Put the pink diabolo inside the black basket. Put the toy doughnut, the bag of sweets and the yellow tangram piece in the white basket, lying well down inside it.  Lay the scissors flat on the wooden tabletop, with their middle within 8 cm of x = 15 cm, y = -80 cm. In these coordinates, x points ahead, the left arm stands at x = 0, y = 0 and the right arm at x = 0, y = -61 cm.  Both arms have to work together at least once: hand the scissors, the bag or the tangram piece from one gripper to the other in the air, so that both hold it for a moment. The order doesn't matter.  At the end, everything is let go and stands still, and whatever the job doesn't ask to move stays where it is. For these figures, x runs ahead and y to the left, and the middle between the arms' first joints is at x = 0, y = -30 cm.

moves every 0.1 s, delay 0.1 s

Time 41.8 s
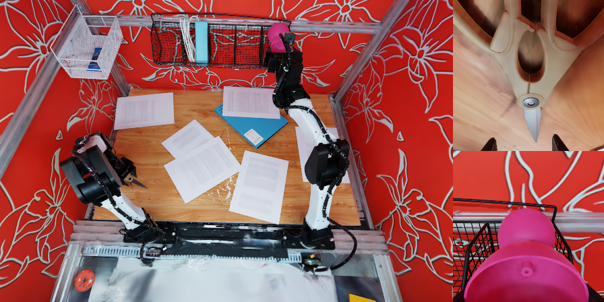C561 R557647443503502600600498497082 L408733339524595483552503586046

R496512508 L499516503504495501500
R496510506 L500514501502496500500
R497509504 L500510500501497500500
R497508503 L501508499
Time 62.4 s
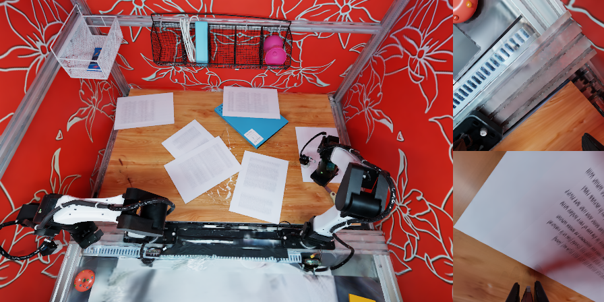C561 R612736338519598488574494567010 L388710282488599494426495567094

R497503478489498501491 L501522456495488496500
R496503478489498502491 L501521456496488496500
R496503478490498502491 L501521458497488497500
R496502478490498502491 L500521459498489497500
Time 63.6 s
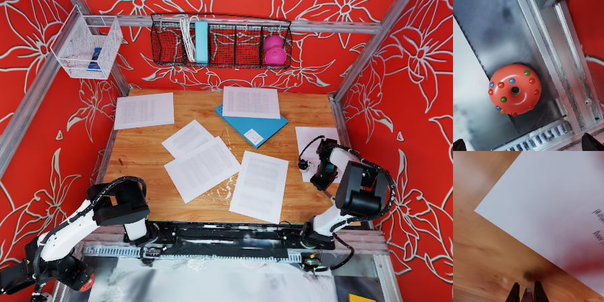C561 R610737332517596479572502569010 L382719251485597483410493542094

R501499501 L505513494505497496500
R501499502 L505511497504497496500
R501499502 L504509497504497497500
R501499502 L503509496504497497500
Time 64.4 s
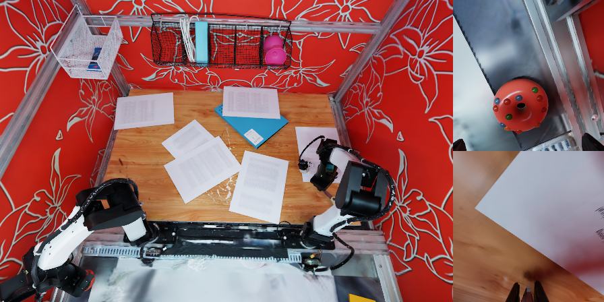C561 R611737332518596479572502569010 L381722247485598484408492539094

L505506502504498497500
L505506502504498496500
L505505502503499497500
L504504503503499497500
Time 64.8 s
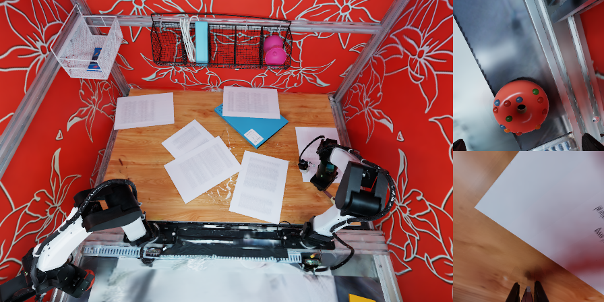C561 R611737332518596479572501569010 L381723247486598485408493538094

L504502503
L504502502
L502501501
hold
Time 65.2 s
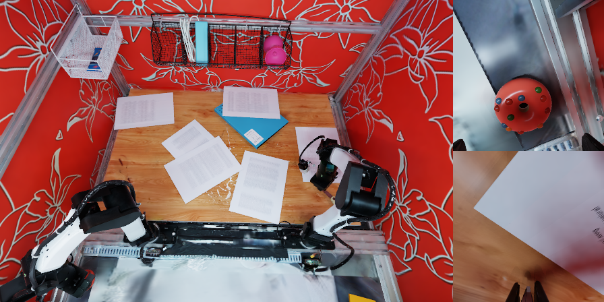C561 R611737332518596480572501569010 L382723247488598487408494538094

hold
hold
R500500500500500500521 L498502498
R500500500500500500521 L497504496
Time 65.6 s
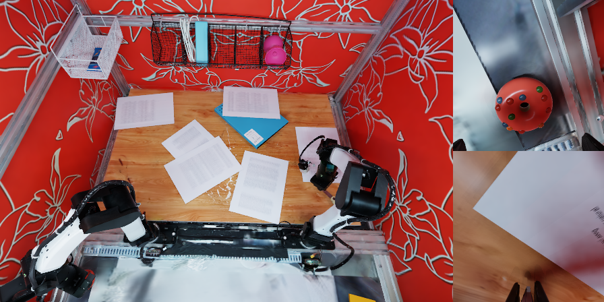C561 R611737332518596480572501569014 L382723247488598487408494538094

R500500500500500501516 L495511493
L494516490
R499494501 L492522490
R498488501 L493527491498501502500
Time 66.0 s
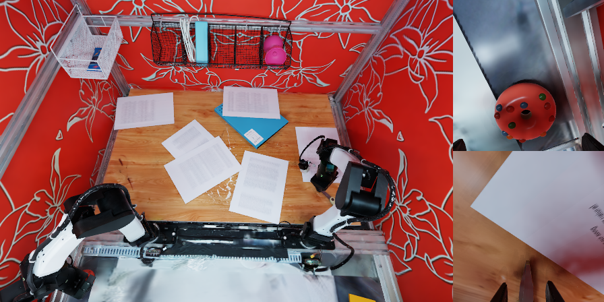C561 R611737332519596480572501569030 L381727245490599488407495536094

R500477498500502501500 L496528495
R503468497501505501500 L499527498
R507465489501510502500 L498520498498502502500
R511466480501515502500 L498514498498502502500
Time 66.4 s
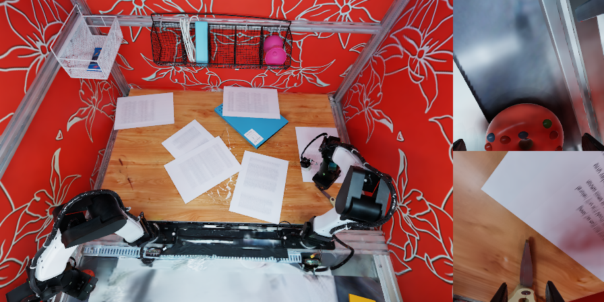C561 R612729332519596481575498567030 L381735245490599488407495536094

R513475470500521503500 L499509498
R514482466501524503500 L500506500
R515488465502526503500 L502506501
R513493465502526503500 L503506502
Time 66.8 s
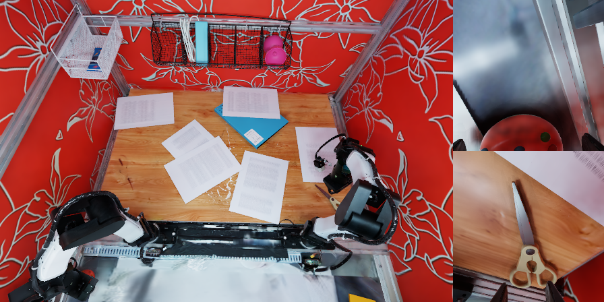C561 R619721322515597481588495547030 L379736244488598486407493536094

R511497464502526503500 L504506502
R510499465502526503500 L503505502
R510499466503526502500 L502503501
R509500467504526502500
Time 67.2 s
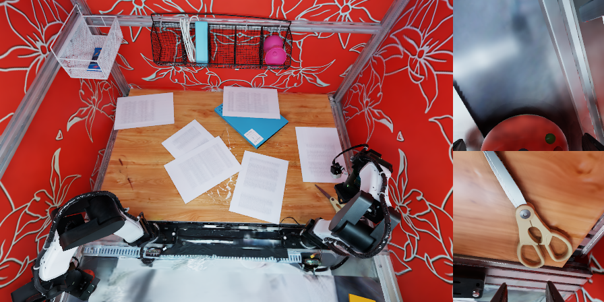C561 R624719310510597480598494519030 L380737244488598487408494537094

R508501468504526502500
R507501468504526501500
R506502468504525501500
R505502468504525500500
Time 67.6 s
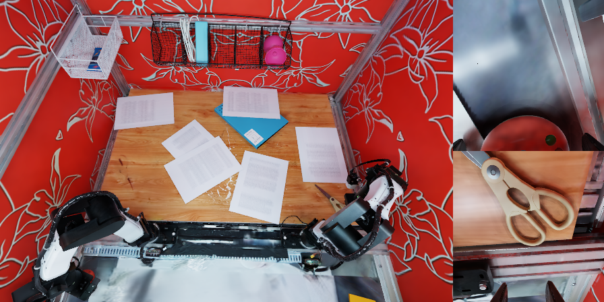C561 R627718298507598481599491489030 L380737244488598487408494538094

R504502469504525500500
R503503469504525500500
R502503469504525500531
R501504469504525499531
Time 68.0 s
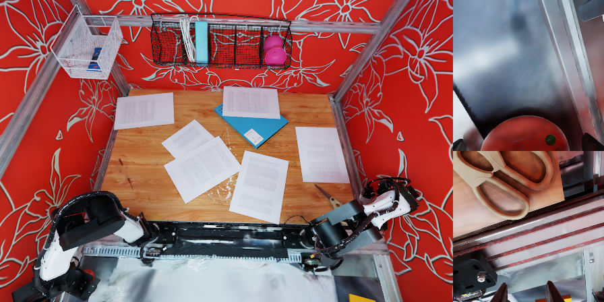C561 R629718286504598482591489461044 L380737244488598487408494538094

R501504470504525499516
R500504471504524498500
R501504471504524497500
R501504472504524497500
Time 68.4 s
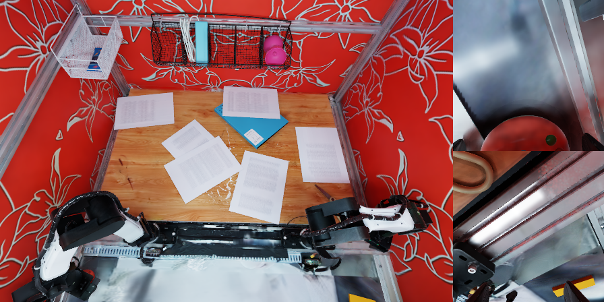C561 R627718274500598482576488436060 L380737244488598487408494538094

R501503471504525496500
R501503472504525496500
R501504471504525495500
R501504471504524495500
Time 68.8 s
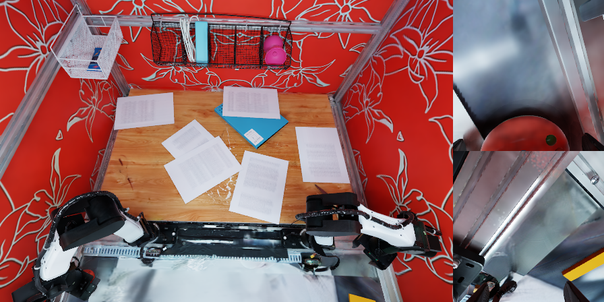C561 R625718264498599484554488417060 L380737244488598487408494538094

R502505470504524494500
R503505470504524494500
R504506469505524494500
R505506467504525494500
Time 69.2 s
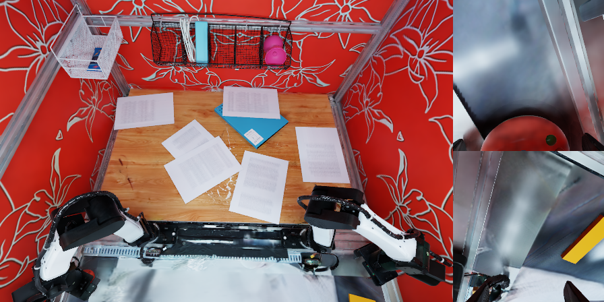C561 R621720254496599486528488405060 L380737244488598487408494538094

R507506465504525492500
R511504465503523491500
R514501472502517491500
R515501475501514491500
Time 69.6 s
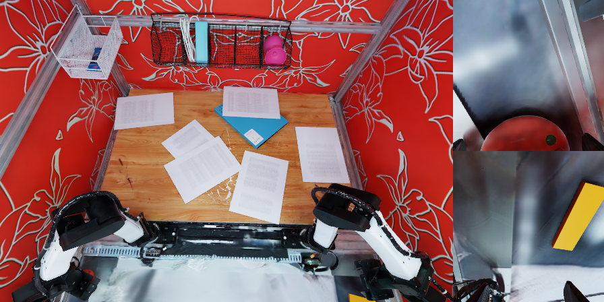C561 R619722245496599490503490400060 L380737244488598487408494538094

R514502478501512492500
R512503478501512492500
R512502479501511493500
R513500484500508493500
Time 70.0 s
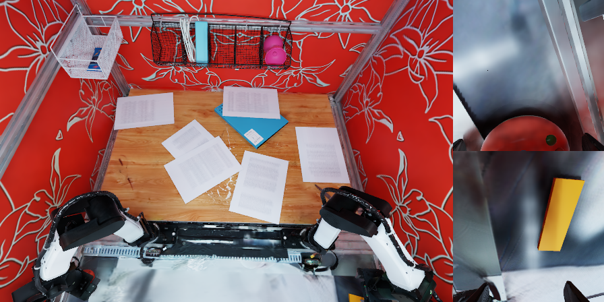C561 R619724240497600492490492401060 L380737244488598487408494538094

R513500486500506494500
R512500486500506494500
R511501485501506494500
R511501484501507494500
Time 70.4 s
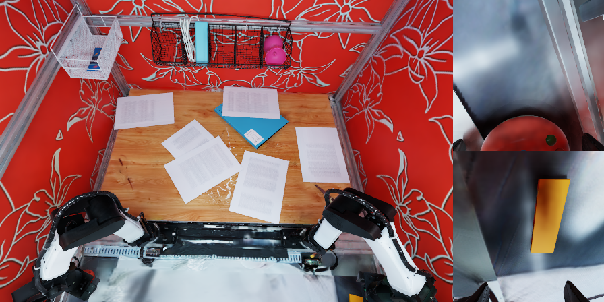C561 R619724237498600492484492402060 L380737244488598487408494538094

R511501484500507494500
R512501487500505494500
R512500490500503494500
R512499492500502495500
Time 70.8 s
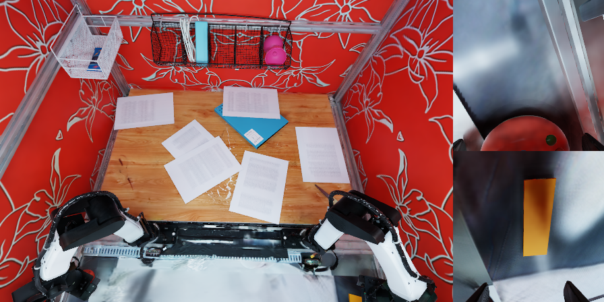C561 R619725235499600492479493403060 L380737244488598487408494538094

R511499492500501495500
R511499493500501496500
R511499493500501496500
R509499494500501496500
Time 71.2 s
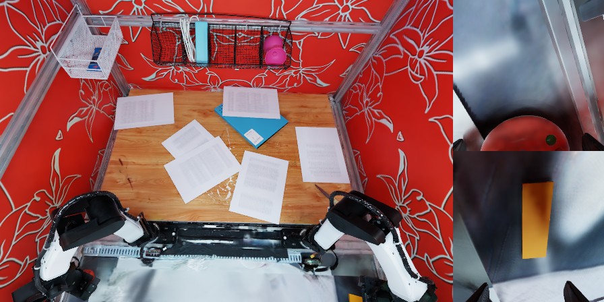C561 R620725234501600493478493403060 L380737244488598487408494538094

R506499496500501497500
R503499498
hold
hold
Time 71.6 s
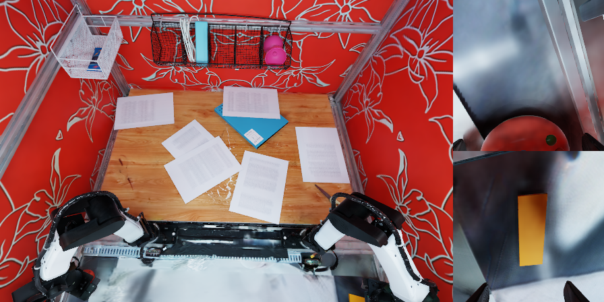C561 R622725233504600492477493403060 L380737244488598487408494538094

hold
L500500500500500500460
L500500500500500500460
L500500500500500500476
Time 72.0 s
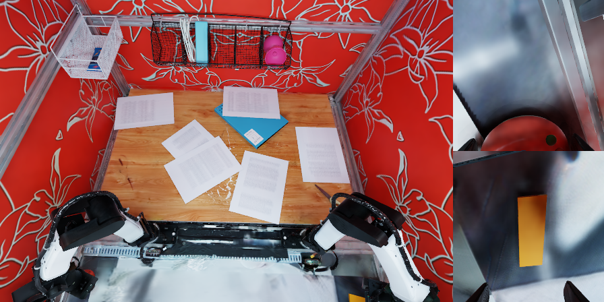C561 R622725233504600493477494403060 L380737244488598487408494538064

L500500500500500500488
L500500500500500500489
L500500500500500500489
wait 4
R499504499 L500497500
R499508498501500500500 L500494500
R498522495504500499500 L501480502
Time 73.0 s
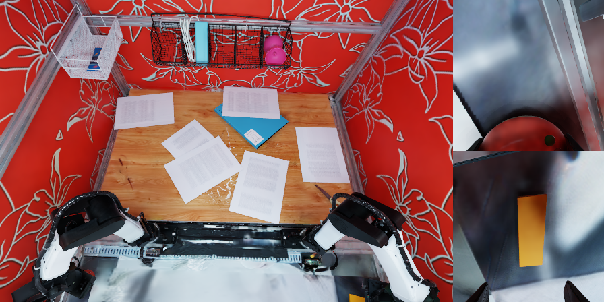C561 R622725233503600493477494403060 L381737245488598487408494538064

R498535494506500499500 L502466504
R499533497505499499500 L500465502
R500530501504497498500 L499462508499503503490
R502524501501497497500 L502464517500506503490
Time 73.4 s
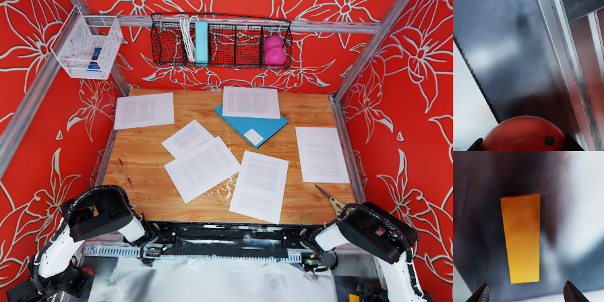C561 R621734231503600498474499404060 L381728245486598486408493538064

R501518502501497498500 L503473518500506502490
R500516504501497499500 L499470523500509504490
R500511504501497499500 L496470527500511505490
R499510505501497499500 L495471526500511505490
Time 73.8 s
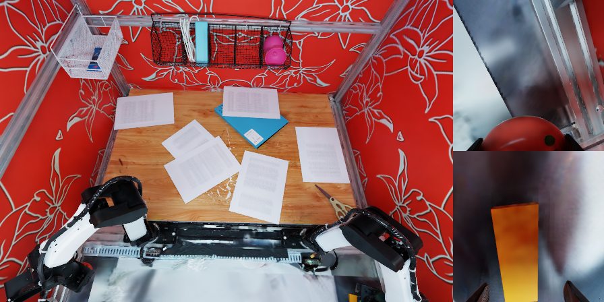C561 R621737230505600497474499404060 L384721252484598487410491543064

R498509507502497500500 L494468528499513507490
R497508508502497500500 L494468530499513508490
R497507508502497500500 L494471529499513508490
R497507508502498500500 L494468530499513509490
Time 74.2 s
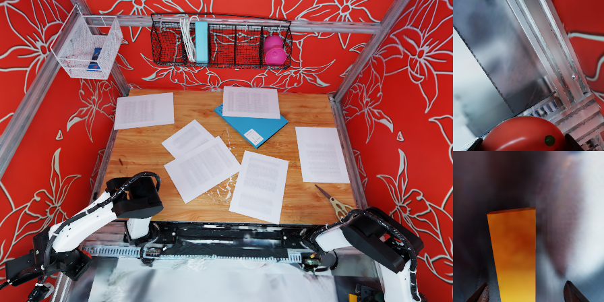C561 R622738229505600497474498403060 L384712261475596489417485554064

R497507508502498500500 L493467532499513509490
R497505507 L493470529499512508490
R499502504 L494468530500512509490
L495468531500511510490
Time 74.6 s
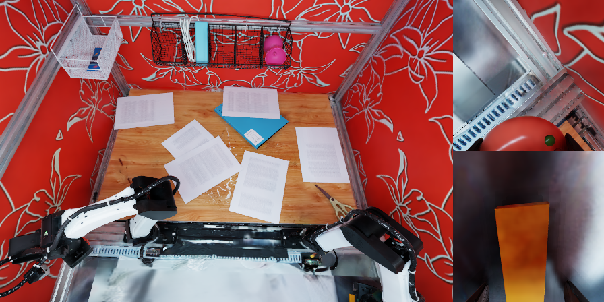C561 R621740232505600499475500403060 L383705271466594491427480565064

L495469529501510510490
L495467531501511511490
L496466531502511511490
L496468529502511510490
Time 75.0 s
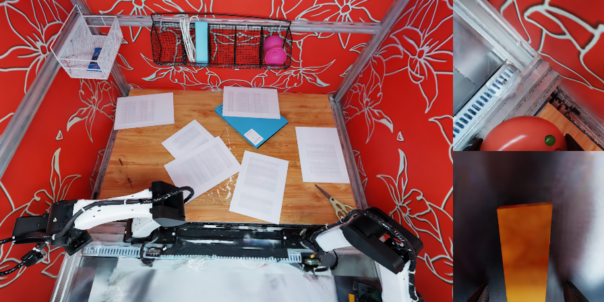C561 R621740232505600499476500403060 L384697281458590497439473574064

L496466530502511511490
L497465531503512511490
L496467530503511511490
L497464529503511511490
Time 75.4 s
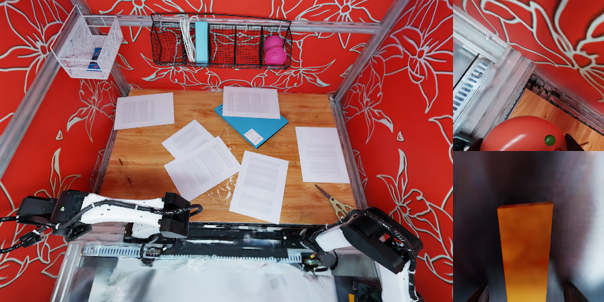C561 R621740232505600499476500403060 L385689291450586507453467582064

L497463530503512512490
L497463528503511512490
L496463528504511512490
L496462529504511512490
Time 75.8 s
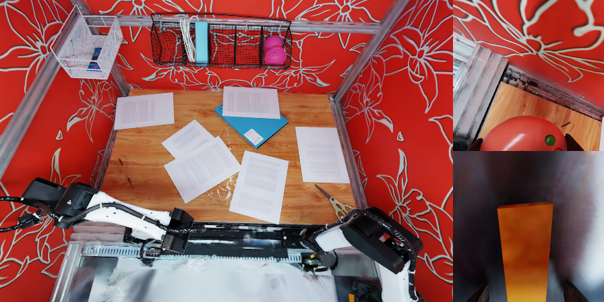C561 R621740232505600499476500403060 L386680300445581518469460586064

L496463527504511512490
L495461529504511512490
L494461531504511511490
L493462530504511511490
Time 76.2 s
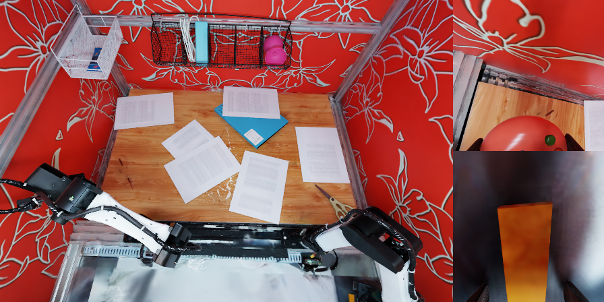C561 R621740232505600499476500403060 L388671310442576529486455588064

L492462531505511511490
L492461532505511512490
L491461531505510512490
L490458535506511514490
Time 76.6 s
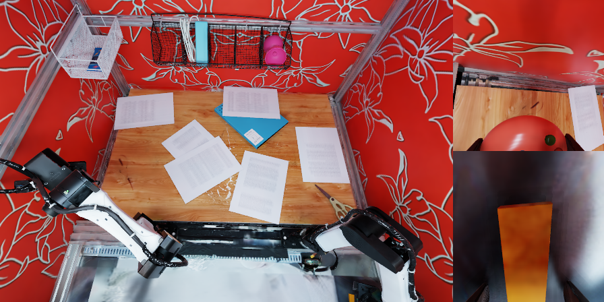C561 R621740232505600499476500403060 L389664319443573539501453588064

L489457536506511514490
L490459534507510514490
L489457536507510514490
L490456538506511515490
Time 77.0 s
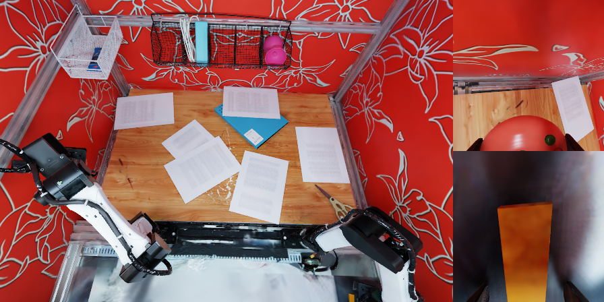C561 R621740232505600499476500403060 L389657327444568547513451586064

L490458535506511515490
L490457537506511515490
L490458539506511516490
L492458536506510515490
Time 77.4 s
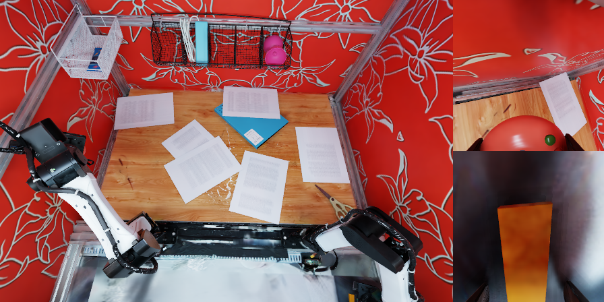C561 R621740232505600499476500403060 L388652338447565554526452584064

L492456537507511516490
L491455539507511517490
L492459535507509516490
L492458538507510516490
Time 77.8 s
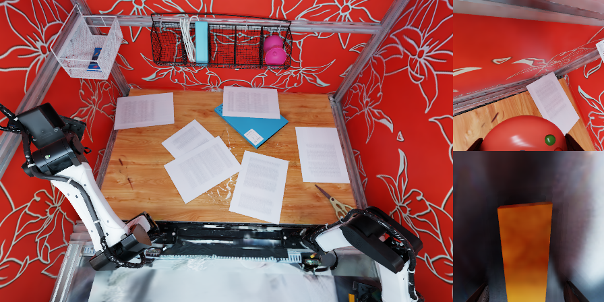C561 R621740232505600499476500403060 L387645348448560561539453579064

L492457540506510517490
L493458536507509516490
L493458539507509517490
L493457539507509517490
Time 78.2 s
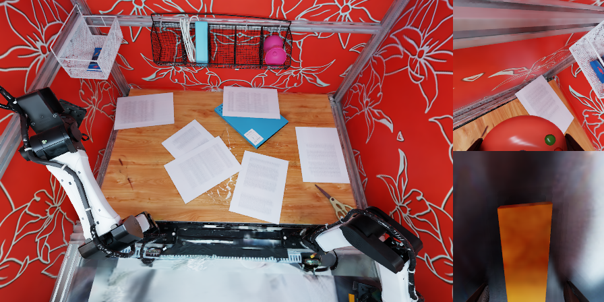C561 R621740232505600499476500403060 L387640357449556565549457575064

L493452546508511519490
L493456539508509517490
L494457539508509518490
L495456541508510519490
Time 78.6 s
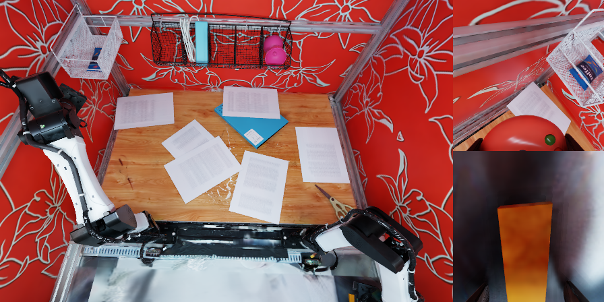C561 R621740232505600499476500403060 L385635368450551570560461570064

L495452547509512520490
L495457539509510518490
L497457540509510518490
L499456542509511519490
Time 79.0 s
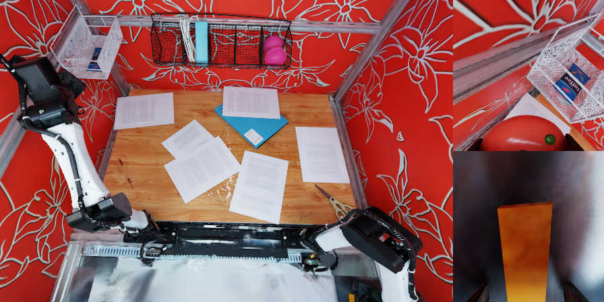C561 R621740232505600499476500403060 L384630379451545575570468564064

L501456537510510517490
L500458540510511518490
L501459542510512519490
L502460536510511517490
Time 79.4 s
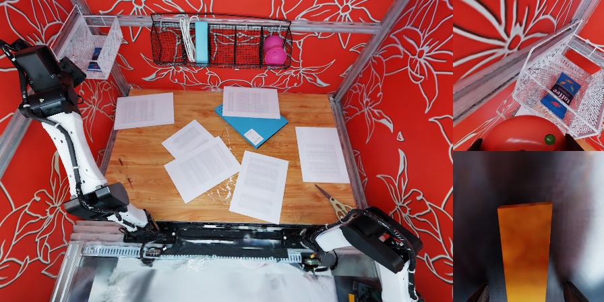C561 R621740232505600499476500403060 L383624389453538580578475557064

L503461540510512517490
L503461542510513519490
L504461535511511516490
L505467539510513517490
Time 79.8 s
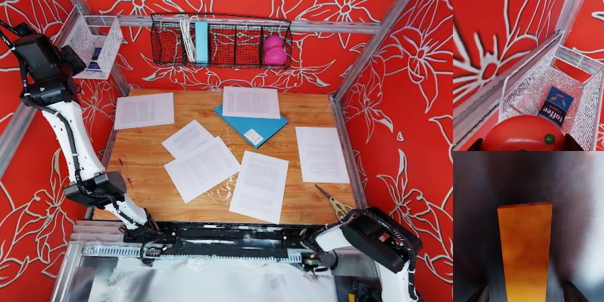C561 R621740232505600499476500403060 L381621400457531585585483549064

L505470542510514518490
L505468548511515519490
L505480549509516518490
L506489545506515516490
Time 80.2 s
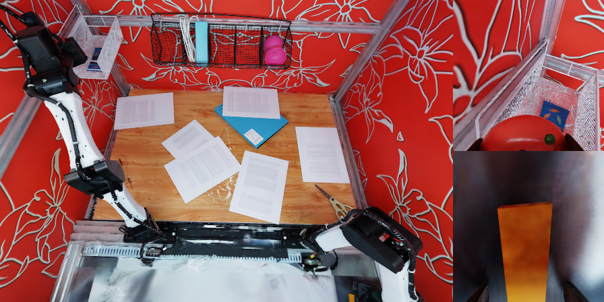C561 R621740232505600499476500403060 L380621411464526590591491539064

L507490535505513513490
L508490524504510510490
L509490515503508508490
L509493509501506506490
